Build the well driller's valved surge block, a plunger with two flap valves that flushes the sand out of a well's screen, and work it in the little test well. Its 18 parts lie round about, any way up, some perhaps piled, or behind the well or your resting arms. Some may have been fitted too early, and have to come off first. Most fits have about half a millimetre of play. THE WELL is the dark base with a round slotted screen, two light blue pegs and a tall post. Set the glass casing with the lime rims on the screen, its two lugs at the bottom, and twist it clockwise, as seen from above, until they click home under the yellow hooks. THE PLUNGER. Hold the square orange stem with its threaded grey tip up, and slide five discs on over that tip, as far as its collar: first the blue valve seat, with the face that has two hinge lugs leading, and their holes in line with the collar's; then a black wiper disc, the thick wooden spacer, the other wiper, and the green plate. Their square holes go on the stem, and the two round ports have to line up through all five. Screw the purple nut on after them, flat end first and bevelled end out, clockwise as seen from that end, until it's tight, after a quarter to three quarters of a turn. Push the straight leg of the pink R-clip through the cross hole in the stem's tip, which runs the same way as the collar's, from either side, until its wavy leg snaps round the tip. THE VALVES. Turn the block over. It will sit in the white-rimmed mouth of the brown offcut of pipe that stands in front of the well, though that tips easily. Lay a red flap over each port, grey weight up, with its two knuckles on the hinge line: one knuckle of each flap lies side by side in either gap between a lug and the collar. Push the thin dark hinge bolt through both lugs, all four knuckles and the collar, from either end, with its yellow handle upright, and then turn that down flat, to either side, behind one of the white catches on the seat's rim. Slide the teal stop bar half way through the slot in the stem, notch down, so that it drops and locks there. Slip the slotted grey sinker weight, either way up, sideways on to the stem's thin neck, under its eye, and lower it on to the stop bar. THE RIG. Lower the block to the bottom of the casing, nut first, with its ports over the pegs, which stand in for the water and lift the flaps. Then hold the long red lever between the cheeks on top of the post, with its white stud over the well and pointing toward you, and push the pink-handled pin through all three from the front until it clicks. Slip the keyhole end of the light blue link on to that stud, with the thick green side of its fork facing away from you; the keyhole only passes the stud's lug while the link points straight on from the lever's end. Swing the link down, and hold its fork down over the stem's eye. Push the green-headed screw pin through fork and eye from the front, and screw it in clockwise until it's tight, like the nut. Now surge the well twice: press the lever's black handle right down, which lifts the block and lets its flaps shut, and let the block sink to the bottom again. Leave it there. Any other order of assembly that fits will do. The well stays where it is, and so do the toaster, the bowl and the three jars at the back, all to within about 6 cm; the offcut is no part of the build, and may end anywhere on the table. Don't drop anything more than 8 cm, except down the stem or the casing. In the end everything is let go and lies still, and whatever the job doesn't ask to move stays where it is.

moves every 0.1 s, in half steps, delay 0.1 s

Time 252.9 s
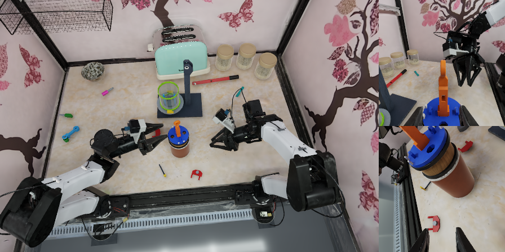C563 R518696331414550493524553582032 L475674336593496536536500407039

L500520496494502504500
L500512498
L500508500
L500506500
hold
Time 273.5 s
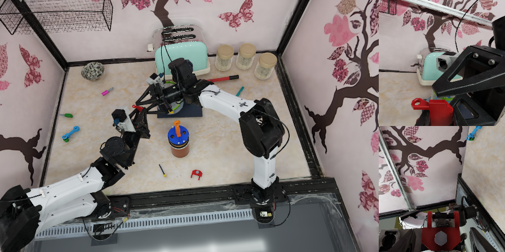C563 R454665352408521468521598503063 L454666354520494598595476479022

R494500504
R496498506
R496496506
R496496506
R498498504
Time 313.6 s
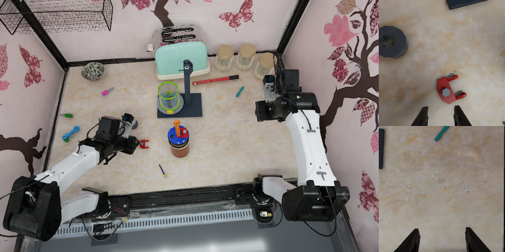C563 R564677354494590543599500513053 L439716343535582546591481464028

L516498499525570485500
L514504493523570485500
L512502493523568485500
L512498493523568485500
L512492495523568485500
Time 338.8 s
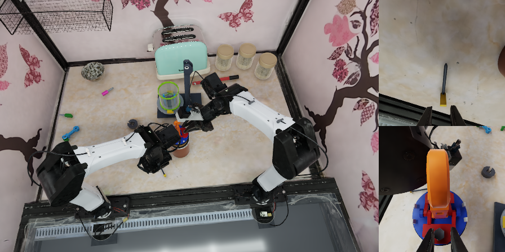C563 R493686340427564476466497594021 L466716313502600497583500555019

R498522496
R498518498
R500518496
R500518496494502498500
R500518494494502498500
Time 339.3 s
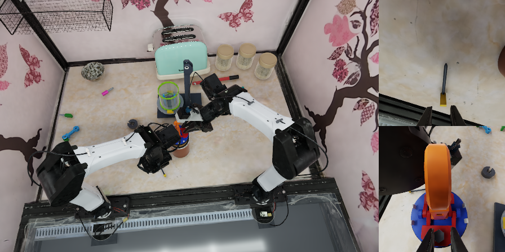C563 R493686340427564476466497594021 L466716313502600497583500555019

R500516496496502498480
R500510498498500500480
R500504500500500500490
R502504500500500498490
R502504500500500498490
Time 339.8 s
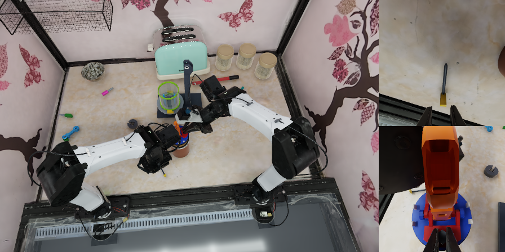C563 R492688339427563475466499594011 L466716312502600497583500555019

R502504500
R502504500
R502504500
R502504500
R502504500
R502504500
R502504500
R502504500
R502504500
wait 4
R502500500
R502498500
R502498502496498498490
R502498502494494498490
R502496504496494498490
R504498502
R504498500
R504496502
R504496502
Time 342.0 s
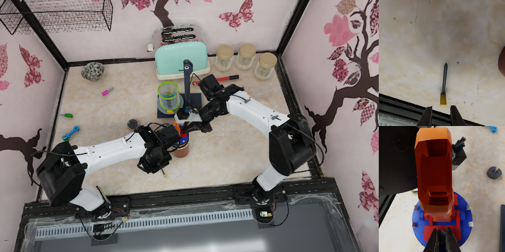C563 R492688339428563471463500593011 L466716312502600497583500555019

R504498502
R502496500
hold
hold
hold
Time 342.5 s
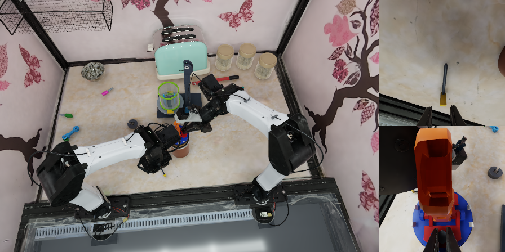C563 R492688339428563471463501593011 L466716312502600497583500555019

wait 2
R500500502
R502502502
R500504502
R500506502
R500506502
R500506502
R500506502
R500506502
R500504502
R502506502
R502506502
R502506500
R502504500
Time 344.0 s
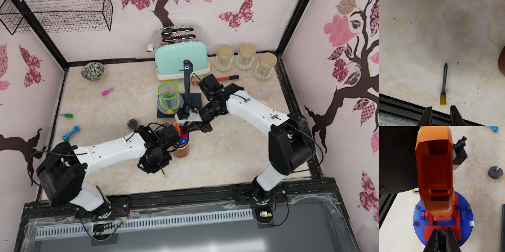C563 R492688339428563471463501593011 L466716312502600497583500555019

R502504502
R502504500
R502504500
R502504500
R500504500500500498514
R500504500500500500509
R500502500500500500507
R500500496
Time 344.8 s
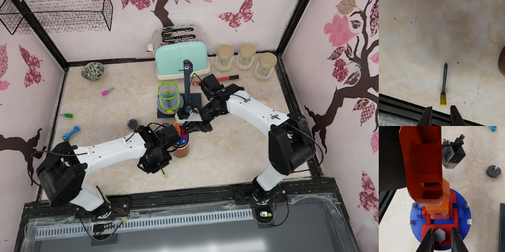C563 R492688340428563472464500593020 L466716312502600497583500555019

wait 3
R500494496
R502488496
R502482496
R502476498
R520468495494500498500
R532462496492500498500
R538456498492500500500
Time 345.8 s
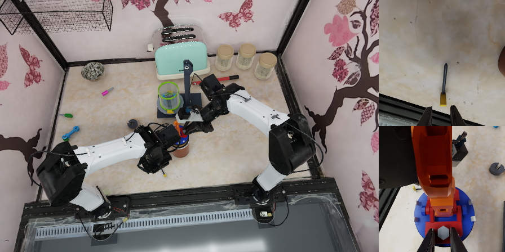C563 R495688339430564470464504593020 L466716312502600497583500555019

R526450505500498506500
R514448509505496510500
R505450512509494513500
R501452514509494513500
R499454516509496515500
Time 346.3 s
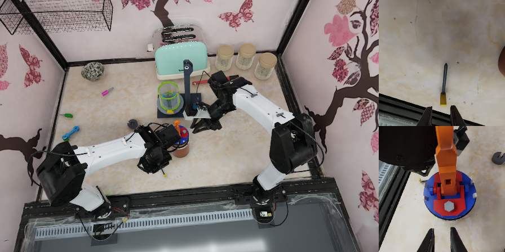C563 R501686340432566469465508593020 L466716312502600497583500555019

R499454516509496515500
R499454516511496515500
R495454516511496515500
R491458512509498515500
R490462507507498514500
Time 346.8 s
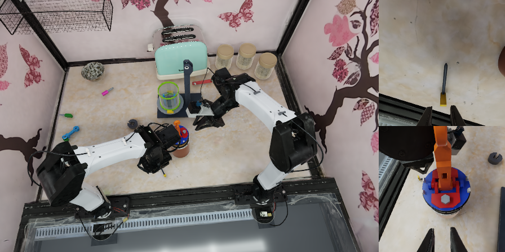C563 R504684342432567470464506593020 L466716312502600497583500555019

R488462507507498514500
R488462507507498514500
R488462507505498512500
R488466505505498512500
R490472501503498510500
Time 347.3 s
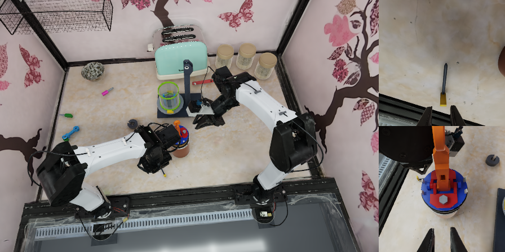C563 R503683343431566471464503593020 L466716312502600497583500555019

R494484498500500508500
R496488498
R498492500
R500494500
R500496500
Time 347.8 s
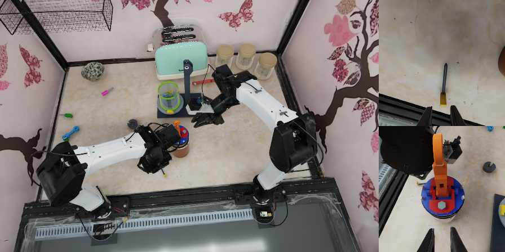C563 R502680343428563470463502593020 L466716312502600497583500555019

R500496500
hold
hold
hold
hold
hold
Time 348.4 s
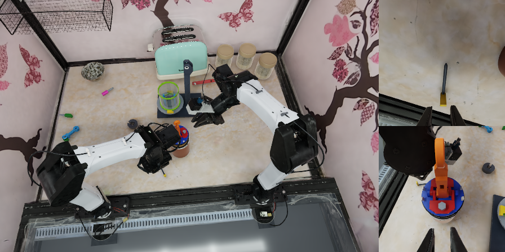C563 R502680343428563471463501593020 L466716312502600497583500555019

hold
L500490506512512495517
L499478512525522491517
L499464516537532488510
L505452524545538485500
R496504498506508500506 L507450524547540485500
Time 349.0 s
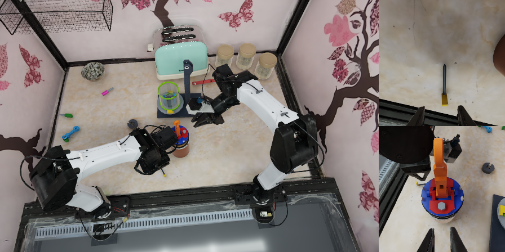C563 R502680343428563471464501593020 L465714313506600505587492548035

R494506496510516501506 L505454526547540487500
R492510494514524503505 L505454524545540487500
R488514495516528501500 L507452524547542487500
R488522495510530499500 L509450525547542485500
R492524496504532496500 L511450525547542485500
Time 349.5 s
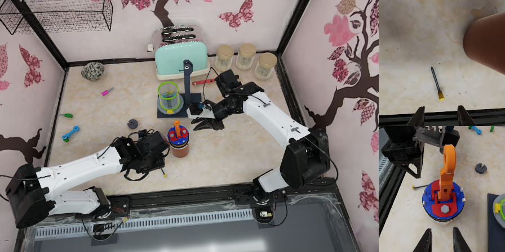C563 R501680339424563484475494597026 L465706316520594527595474520035

R494526492500534494500 L511448525547542485500
R497526488498536494500 L513446525549542485500
R499526486500536494500 L513444525549542485500
R499526490500538494500 L515442525549542483500
R498524492500540494500 L515440525549542483500
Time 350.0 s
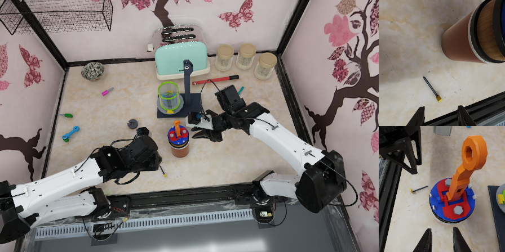C563 R501682332423564496490495599026 L464700317534585539594466492035

R498524494500540494500 L515440525549542483500
R500526496500542496500 L519438521549544481500
R500526500502542496500 L521436517549546481500
R498526500502544496500 L523440515543542480500
R496522502504544498500 L527444514539538482500
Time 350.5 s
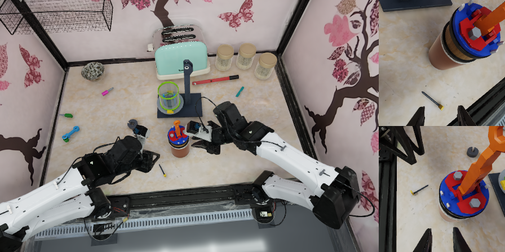C563 R500686325426566510510497599026 L464693321552570548585465461035

R494520504504544500500 L529448512535534482500
R494520508506546500500 L529450510533532482500
R492520508506546500500 L527446510533532480500
R492518508508546502500 L529444512535530478500
R482526497506552504500 L529442512535532478500
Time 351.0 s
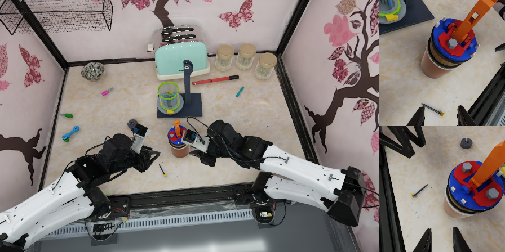C563 R499689320429568522526496596026 L465690322562562548577466445035

R473532486504560508500 L531442510535532478500
R463542480502562506500 L529442512535530480500
R463550486502566506500 L531442512537528480500
R474538506504560506500 L527446510533524482500
R470532506505558510500 L525448509533522482500
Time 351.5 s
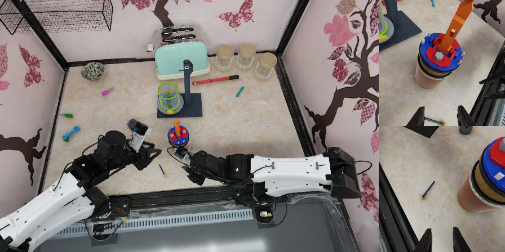C563 R492699308438571534546497589026 L468687324572553546566469432035

R458528502505558512500 L525448511533522482500
R456520499505550512500 L523452511531520484500
R452522493507550512500 L523452513531522484500
R454526491507552510500 L525450515535522482500
R462526494508544506500 L523454515531520484500
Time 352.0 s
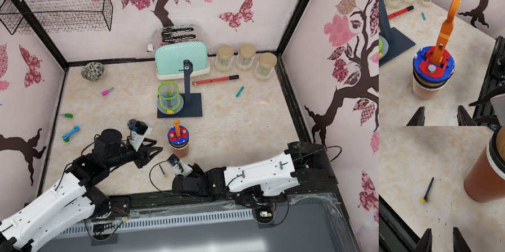C563 R483709303451573549569497573026 L470683327579543544557474422035

R465532490506544504500 L525456513531520484500
R466532492506546506500 L525452513533520484500
R463532488506542506500 L523452513533518484500
R480524495508532504500 L525452515535520484500
R501512510512522503500 L527452520537522484500
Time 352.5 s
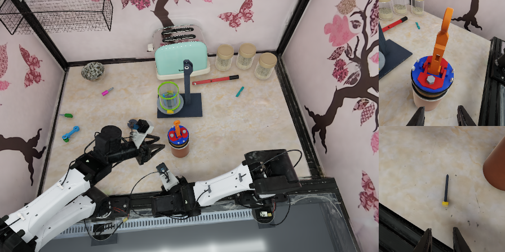C563 R474715297460574554581501558026 L472683329583538541551478417035

R511502519514514501500 L529452522541524484500
R509500519514508499500 L529450520543526482500
R505500516514506497500 L525458517539524484500
R505500516514504497500 L521464517533520488500
R503502514514504497500 L517468515529516490500
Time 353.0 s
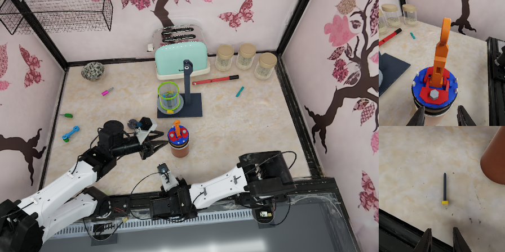C563 R475716298463573557585502553026 L475683334588531536542485410035

R503502510510502499500 L515470511527514492500
R502500506506500498500 L515470511527514492500
L513472513525512491500
L513474513523512491500
L511470511521510491500
